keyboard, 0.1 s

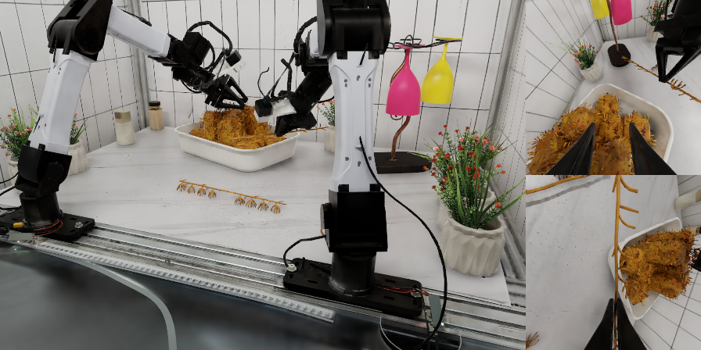R 42 261 944, -48 79 39, -36 -58 73, 3. L -59 212 1066, 86 50 2, -11 22 -97, 41. Camera 385, 0 37 93, 100 1 0

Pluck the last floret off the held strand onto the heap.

R> x3 L> d7 f1 s12 e2
